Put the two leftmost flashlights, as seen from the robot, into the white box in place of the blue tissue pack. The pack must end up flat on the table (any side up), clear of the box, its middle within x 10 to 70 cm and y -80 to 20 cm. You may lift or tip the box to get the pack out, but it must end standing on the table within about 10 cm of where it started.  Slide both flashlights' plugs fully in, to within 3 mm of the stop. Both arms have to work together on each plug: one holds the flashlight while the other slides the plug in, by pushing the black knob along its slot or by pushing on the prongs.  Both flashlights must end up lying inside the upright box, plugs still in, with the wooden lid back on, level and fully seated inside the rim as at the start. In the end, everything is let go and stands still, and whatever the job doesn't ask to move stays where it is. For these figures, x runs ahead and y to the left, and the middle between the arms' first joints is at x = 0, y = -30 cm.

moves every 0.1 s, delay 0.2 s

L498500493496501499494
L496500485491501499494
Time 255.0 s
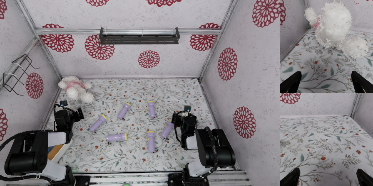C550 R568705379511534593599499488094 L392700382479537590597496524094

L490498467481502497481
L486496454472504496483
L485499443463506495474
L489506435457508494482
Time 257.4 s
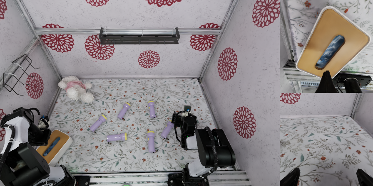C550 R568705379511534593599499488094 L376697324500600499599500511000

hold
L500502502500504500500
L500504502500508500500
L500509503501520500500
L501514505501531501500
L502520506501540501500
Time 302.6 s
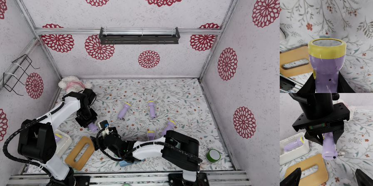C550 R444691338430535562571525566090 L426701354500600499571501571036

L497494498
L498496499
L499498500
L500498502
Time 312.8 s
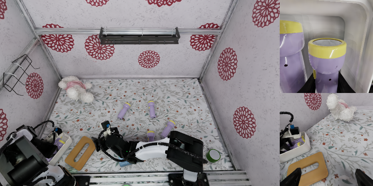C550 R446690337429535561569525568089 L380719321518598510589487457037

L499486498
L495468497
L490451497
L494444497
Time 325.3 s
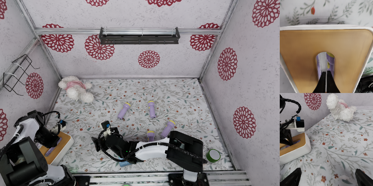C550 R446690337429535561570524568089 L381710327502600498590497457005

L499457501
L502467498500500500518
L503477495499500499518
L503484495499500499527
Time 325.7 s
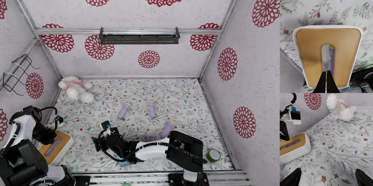C550 R446690337429535561570524568089 L379699329501600499590499457013

L502485497500500500518
L500487500501499501509
L500489501
L500491501
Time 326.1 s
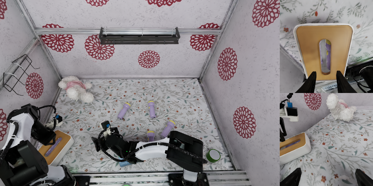C550 R446690337429535561570524568089 L380697327503600497590496457039

L499492501
L499492502
L499492502
L499493502
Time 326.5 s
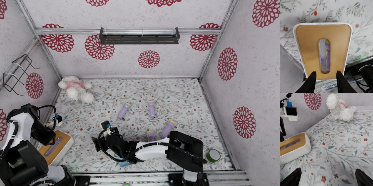C550 R446690337429535561570524568089 L381696327503600496590496457040

L499495501
L499498500
hold
hold
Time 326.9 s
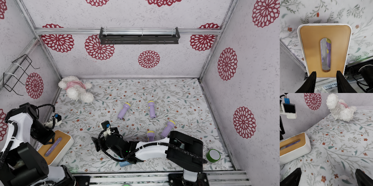C550 R446690337429535561570524568089 L380694328501600498590498457040

hold
hold
hold
hold
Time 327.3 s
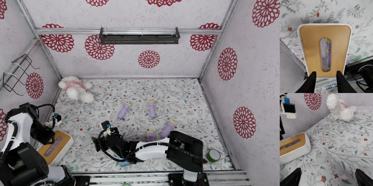C550 R446690337429535561570524568089 L380694328502600498591498458040

hold
hold
hold
hold
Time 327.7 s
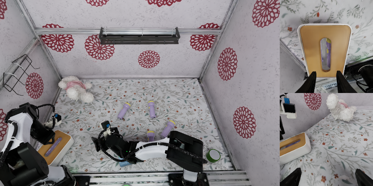C550 R446690337429535561570524568089 L380694328502600498591498458040

hold
hold
hold
hold
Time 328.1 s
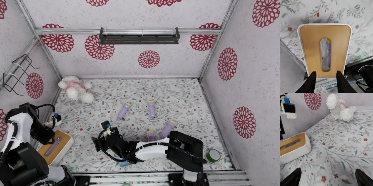C550 R446690337429535561570524568089 L380694328502600498591498458040

done
